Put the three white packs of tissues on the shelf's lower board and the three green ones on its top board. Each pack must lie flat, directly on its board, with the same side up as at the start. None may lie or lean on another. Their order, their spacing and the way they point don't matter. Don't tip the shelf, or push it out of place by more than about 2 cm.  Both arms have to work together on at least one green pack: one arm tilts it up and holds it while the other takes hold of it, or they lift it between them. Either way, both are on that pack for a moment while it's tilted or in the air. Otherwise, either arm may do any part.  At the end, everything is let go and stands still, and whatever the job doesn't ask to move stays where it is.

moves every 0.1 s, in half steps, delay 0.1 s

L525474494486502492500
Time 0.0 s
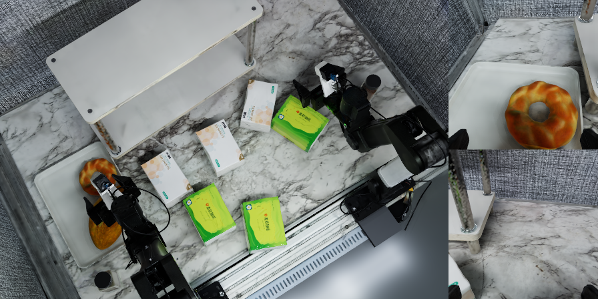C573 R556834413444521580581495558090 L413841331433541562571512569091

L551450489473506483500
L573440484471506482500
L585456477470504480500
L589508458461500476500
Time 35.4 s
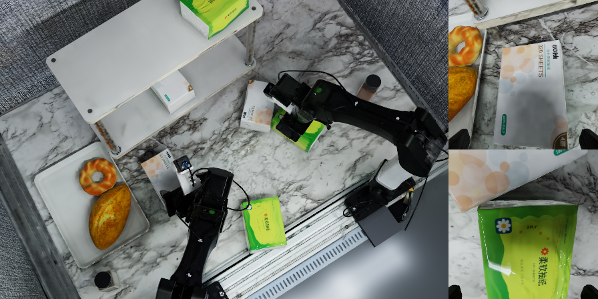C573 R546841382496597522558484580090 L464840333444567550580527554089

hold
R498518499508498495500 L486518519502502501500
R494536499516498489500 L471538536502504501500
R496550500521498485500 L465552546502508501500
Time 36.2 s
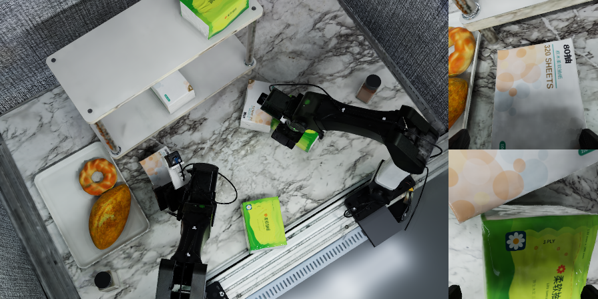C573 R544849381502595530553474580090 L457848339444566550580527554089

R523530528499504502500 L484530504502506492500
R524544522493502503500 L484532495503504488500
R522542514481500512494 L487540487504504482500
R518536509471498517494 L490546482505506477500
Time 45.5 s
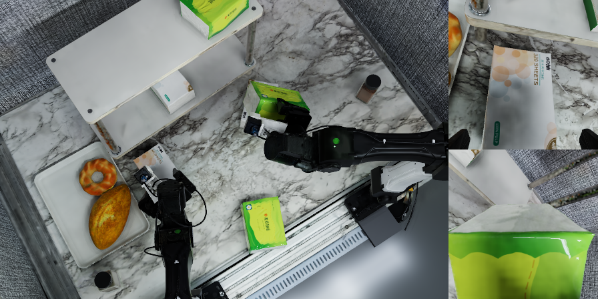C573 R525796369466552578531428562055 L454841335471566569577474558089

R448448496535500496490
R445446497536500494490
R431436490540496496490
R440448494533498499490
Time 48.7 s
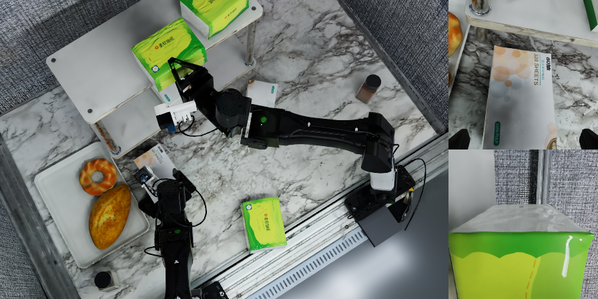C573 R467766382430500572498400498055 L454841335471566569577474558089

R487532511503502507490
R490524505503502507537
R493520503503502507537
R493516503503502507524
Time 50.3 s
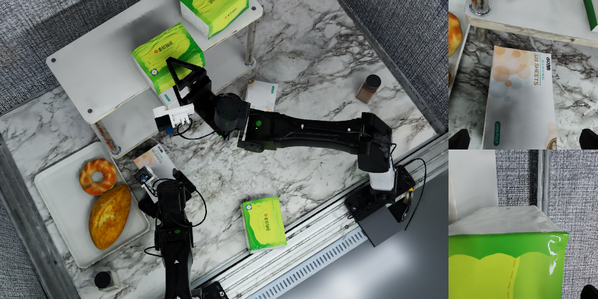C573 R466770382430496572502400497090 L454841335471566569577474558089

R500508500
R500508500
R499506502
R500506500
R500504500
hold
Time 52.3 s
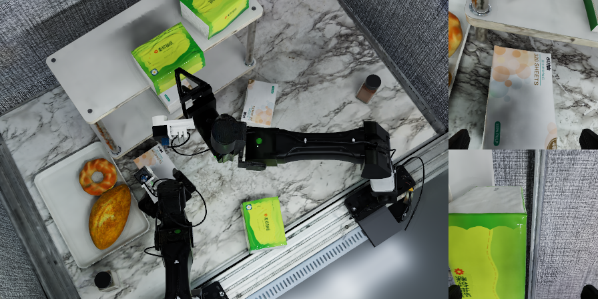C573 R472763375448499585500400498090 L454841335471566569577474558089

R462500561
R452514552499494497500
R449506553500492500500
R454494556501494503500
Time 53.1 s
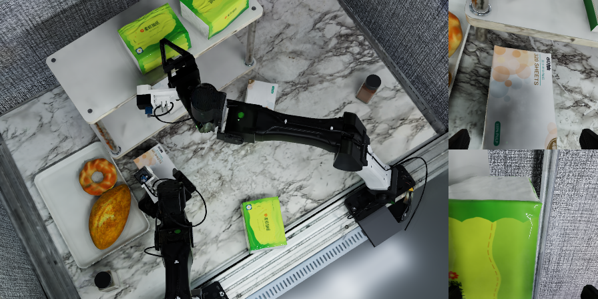C573 R463767390449501586495400499090 L454841335471566569577474558089

R556440450494506525500
R564456471487518537500
R570494484480526544500
R571512492477530549500
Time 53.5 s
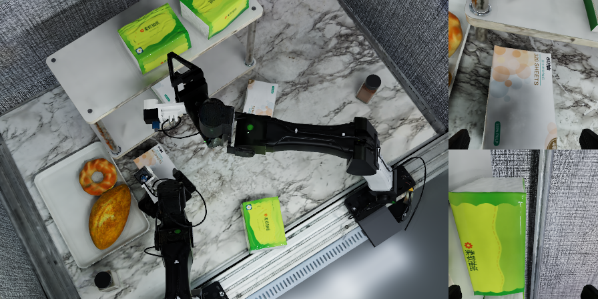C573 R468766382451502587499400502090 L454841335471566569577474558089

R574520494475532553500
R575516497475534560500
R578516499474534562500
R578520499475534564500
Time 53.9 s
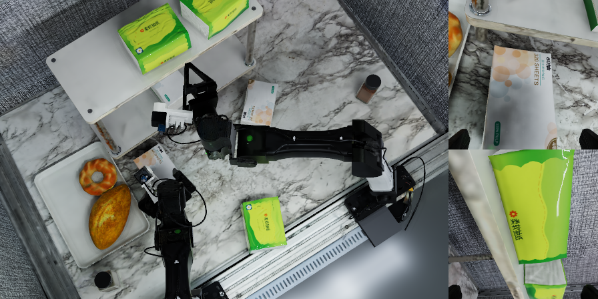C573 R476778382464506593513402512090 L454841335471566569577474558089

R560498497482526552500
R558508498482526548500
R559518499481528547500
R550514498483522539500
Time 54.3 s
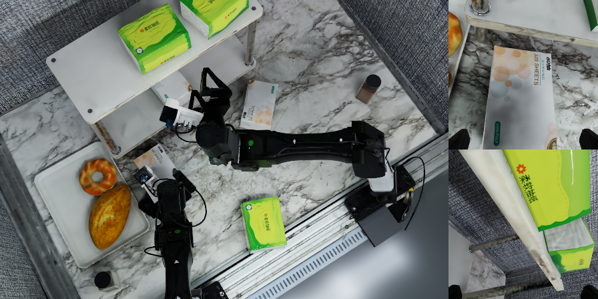C573 R483784382475510596535408518090 L454841335471566569577474558089

R555528498481524538500
R555538498480526540500
R546526498485522533500
R546532498484526535500
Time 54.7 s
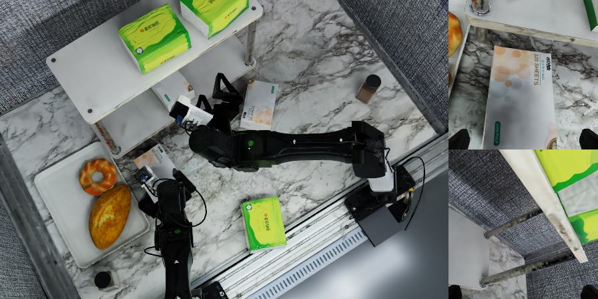C573 R489792383484516597549416522090 L454841335471566569577474558089

R547548500481528535500
R538542500486524527500
R546556502483526525500
R550560502480528530500
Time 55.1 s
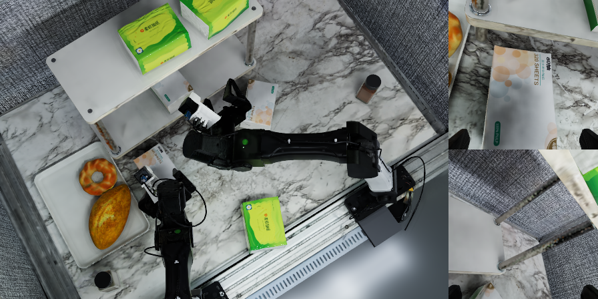C573 R494799383492523597562425523090 L454841335471566569577474558089

R553566502476532535500
R558574505474536535500
R559576508473538537500
R559576508471540536500
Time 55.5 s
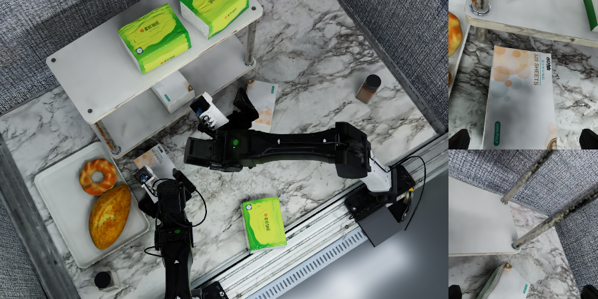C573 R500810383501533594575438521090 L454841335471566569577474558089

R555574506471540536500
R555578503471540532500
R555582503472542527500
R553580502474540524500
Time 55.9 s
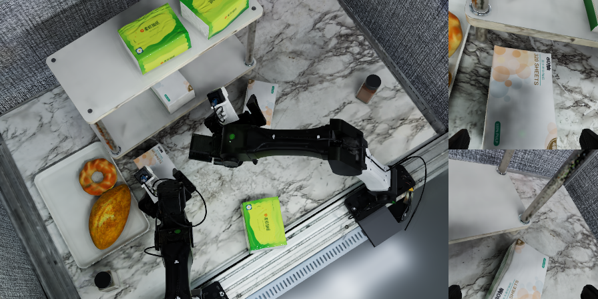C573 R507821385510547588589456514090 L454841335471566569577474558089

R542560500480532518500
R539550501483530513500
R533542499484528511500
R534540502486526508500
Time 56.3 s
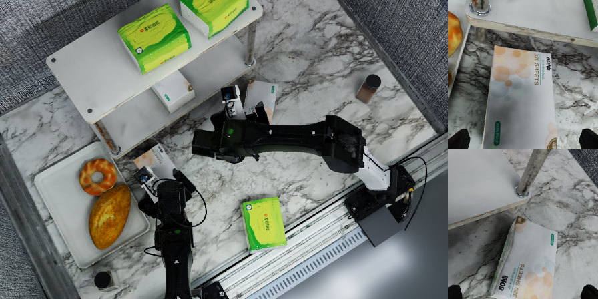C573 R511831386517558580594467504090 L454841335471566569577474558089

R532532501488522504500
R529526502490522501500
R527522502491520499500
R527522502492520498500
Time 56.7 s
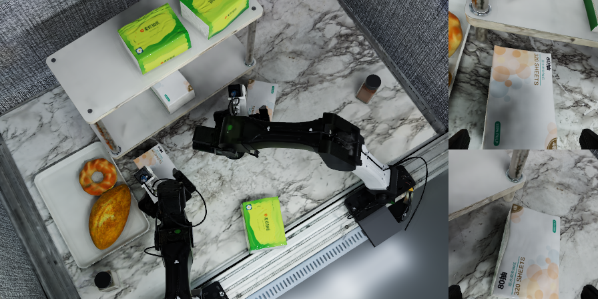C573 R514836386521563575596473496090 L454841335471566569577474558089

R523514505496520500500
R520506505495520501500
R519504507495520501500
R518500504497516498500
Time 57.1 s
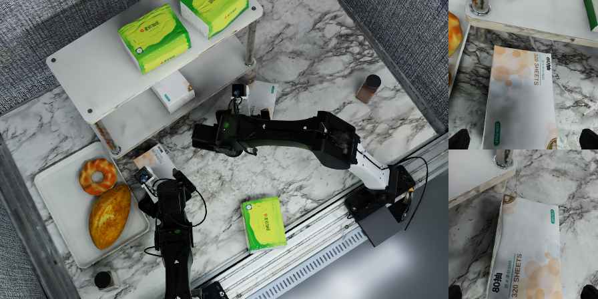C573 R516840387526566571596474489090 L454841335471566569577474558089

R518496502498510496500
R515494498499506495500
R514490499499504495500
R514490499500504493500
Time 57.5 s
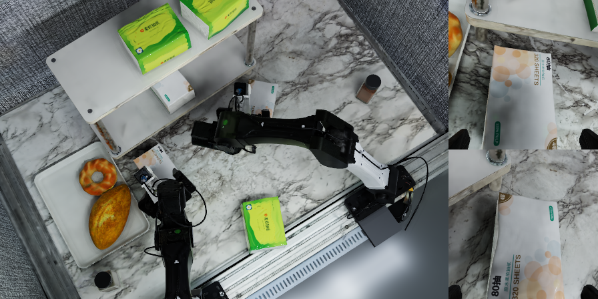C573 R516841388528567569596476485090 L454841335471566569577474558089

R514490499500502493500
R512492500499502495500
R509494501
R506496501
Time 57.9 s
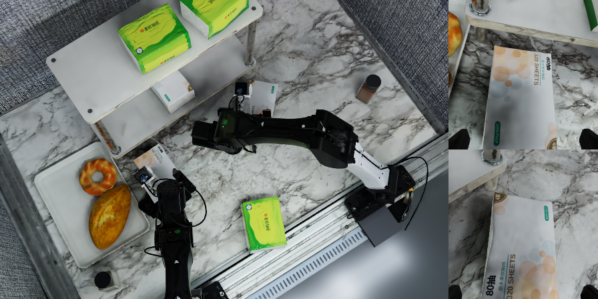C573 R518841387530567568595474484090 L454841335471566569577474558089

R502496501
hold
hold
hold
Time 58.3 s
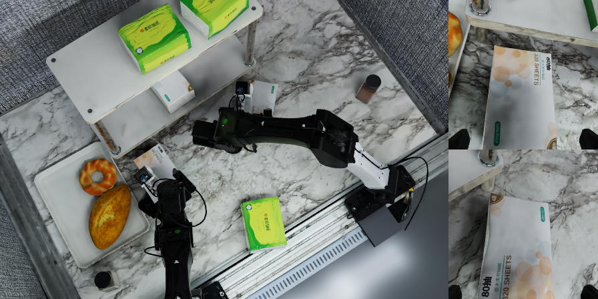C573 R518840387531567568595473484090 L454841335471566569577474558089

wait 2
R504520524 L492520514
R510540546 L481540528500502500500
R515554560500502500500 L476552539
R513558555 L481546542504506500500
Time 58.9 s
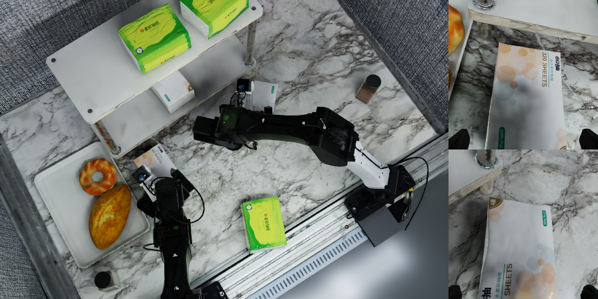C573 R520843391532567567595473482090 L452846336470569566576476560089

R503558542 L489534545511508502500
R504548524503494502500 L500516542511510505500
R509538515503492502500 L508504540510508506500
R512524507506494509500 L517498534505508510500
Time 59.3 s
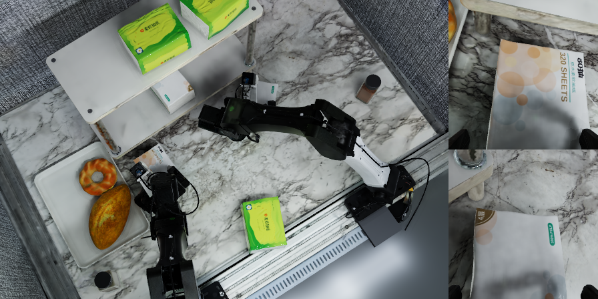C573 R522851397533568566594473481090 L449854341470570565576476560089

R513510506507496516500 L520498529499506513500
R510500506509496527500 L520506524492506521500
R506496506511496535500 L517516518487504525500
R499504506513498541500 L511528509481502528500
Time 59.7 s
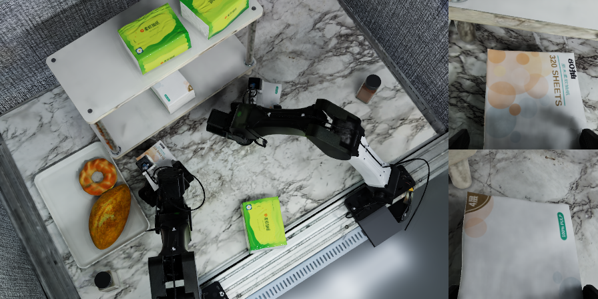C573 R527856397530568567595476482090 L452854345467568566579481559090

R489512507512498542500 L507538500477502530500
R481508507510498537500 L502540489477502526500
R479500508507498530500 L500544477477502519500
R476488509505496522478 L497546467474502512478
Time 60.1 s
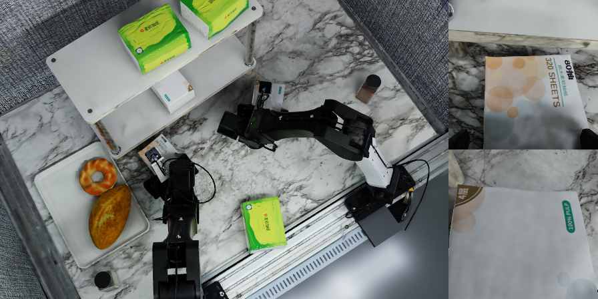C573 R529860397521569570598490481090 L453853350459564566580490559090

R477482507506496518478 L499546464474504508478
R482480506503496514486 L498546461474502508488
R486480503504498512491 L501548461473504507500
R489466503503498511491 L501534461474504505500
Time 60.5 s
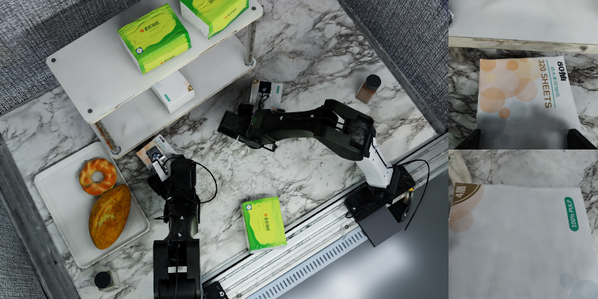C573 R527861397518569570598494481078 L453852351458562566580491559069

R490450501503498511491 L499520460474504505500
R493424500504498509490 L502488462474504505500
R497402501504498505490 L501460463476504504500
R491398485504482505490 L511444474488502509500
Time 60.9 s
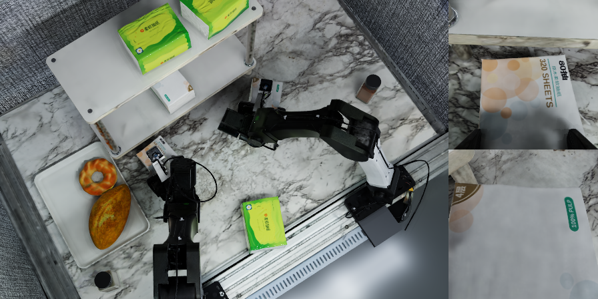C573 R527856397515570570598497482078 L453851349458566563580495559069

R484400469506468506490 L521432489503500511500
R473416464507456504490 L511432513505500510500
R458436465506450501490 L497432536502500508500
R456460480504460500490 L486440538501498505500
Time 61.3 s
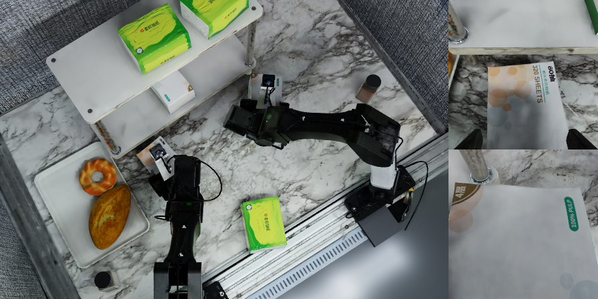C573 R525842394504569572600500494078 L455842348456564563581498558069

R450468493504460500490 L476450544
R445466497505458503490 L466472540489500503500
R450464498506462506490 L469484535486502503500
R443456505509458508490 L486492522490506501500
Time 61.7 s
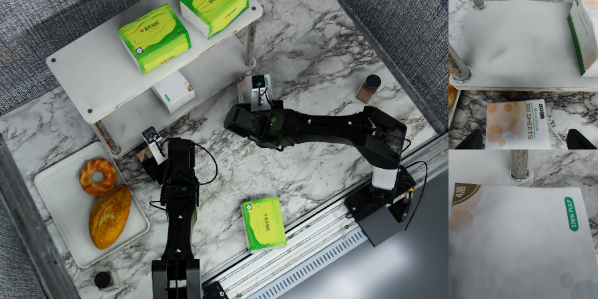C573 R519839392492570571599498513078 L450832357454562563579498561069

R439456512509454508490 L502502504493508500500
R447462510509462508490 L508510498493506500500
R452462517508462510490 L507508500496506500500
R455462517508464510490 L506506501496504500500
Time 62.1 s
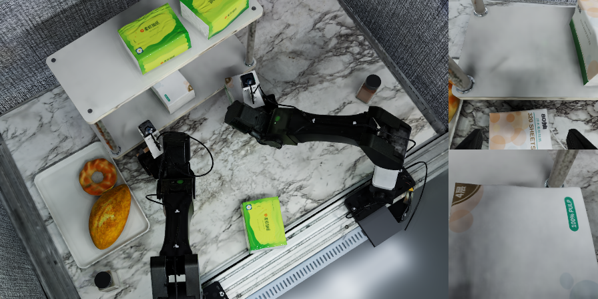C573 R513837393479569569595497531078 L449831358454563562580499560069

R456462518508464510490 L506504501496504500500
R458462514509470512490 L504504500
R462464512509472512490 L505500503
R465464511509474512490 L504496505
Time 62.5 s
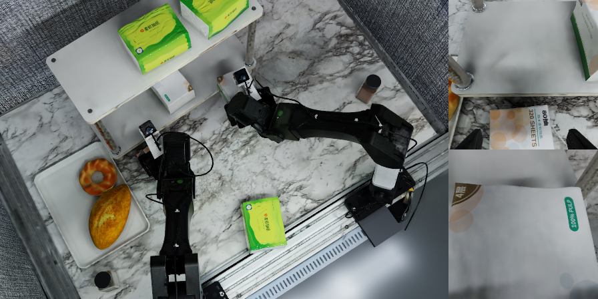C573 R509836395470569566590496544078 L449832358455565561581501559069

R467462512509474512490 L502496504
R467460515509474512490
R468462513509474512490
R470462510508480514490
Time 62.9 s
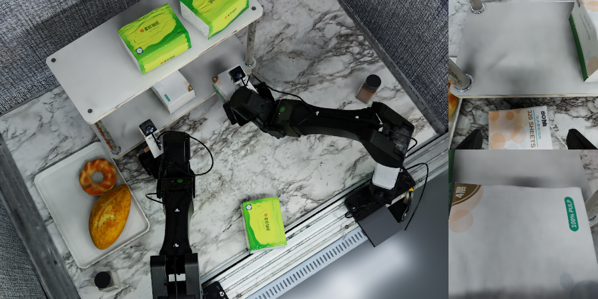C573 R507836397464570562585495553078 L449832358455565561581501559069

R474464505508484514490
R477464503508490514490
R480464502508492514490
R482464503508494514490
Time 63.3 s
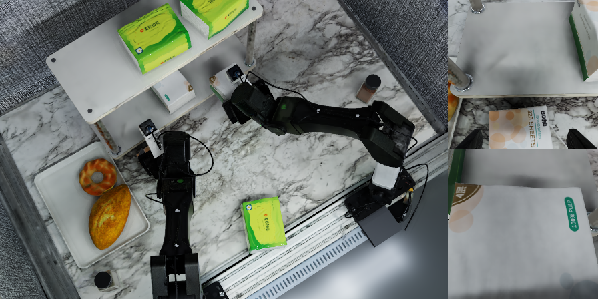C573 R506836398461570560581495558078 L449832358455565561581501559069

R484464504508496514490
R485466505508498514490
R488474504505498510490
R492488502503500507490
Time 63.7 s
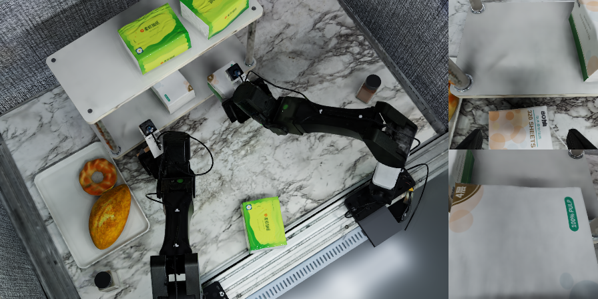C573 R504832398457566561580497559078 L449832358455565561581501559069

hold
hold
R501504498
R501504498
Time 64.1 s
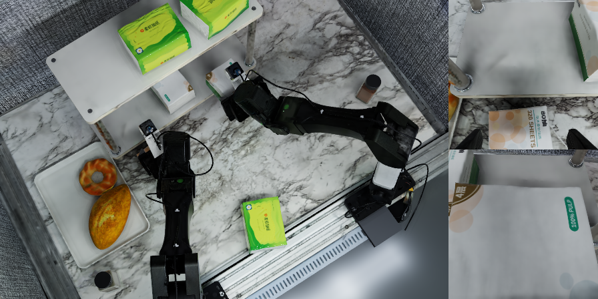C573 R503831398455565562580499560078 L449832358455565561581501559069

R501504498
R501504498
R501504498
R503504499
R502504501
R502504501
L518506483493494507522
R503504499 L535510465484488514522
L547518449481486516512
L540518442481484516500
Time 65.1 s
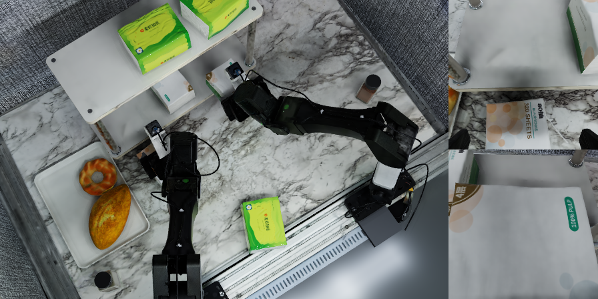C573 R503831398455565562580499560078 L454833357453566559581505559089

L523516444484480514500
L512514446487480513500
L502510459491484511500
L498512466491486511500
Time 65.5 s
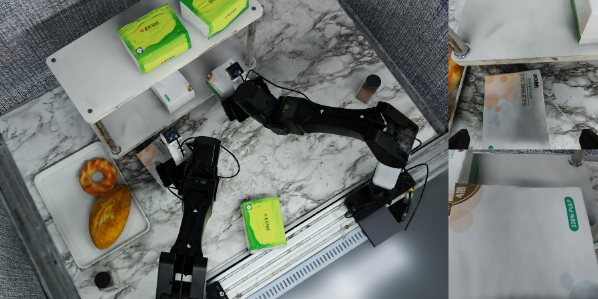C573 R504831398455565562580499560078 L461835351447567552578514561089

L494516471491486511500
L498520473488486512500
L498522476488488512500
L499518478488488512500
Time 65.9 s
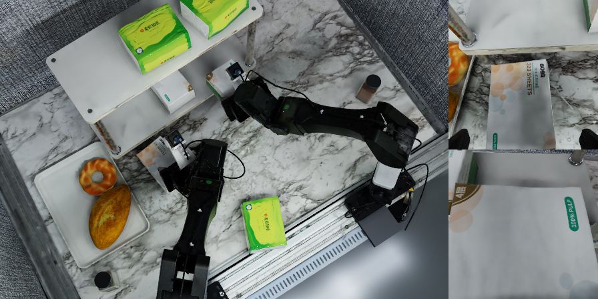C573 R504831398456565562580498559077 L462837348443568547575519564089

L500512481493488512500
L499510483493490512500
L496508484494492510500
L492502486495492509500
